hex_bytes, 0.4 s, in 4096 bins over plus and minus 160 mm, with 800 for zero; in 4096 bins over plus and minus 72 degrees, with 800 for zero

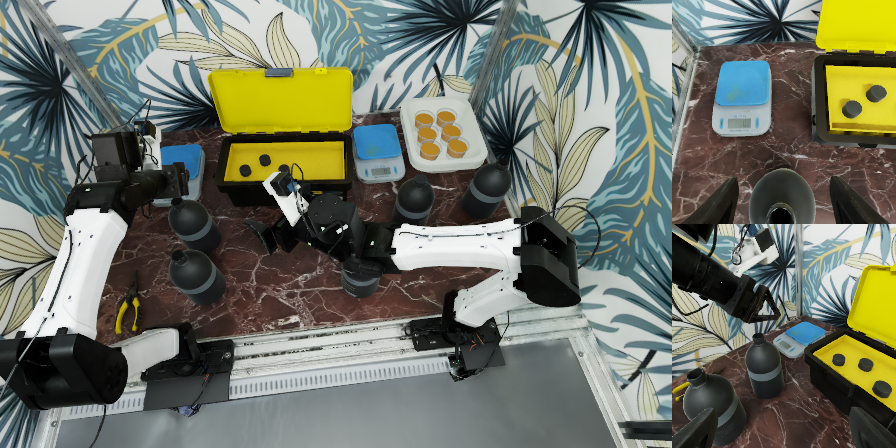R -146 573 380, -82 17 54, 56 7 83, 89. L -375 601 485, -5 68 73, 100 1 7, 62. Camera 852, -2 86 51, 100 2 0

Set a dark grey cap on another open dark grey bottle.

77565C95288286C7EB0009348CA99A7CB76784B4F6
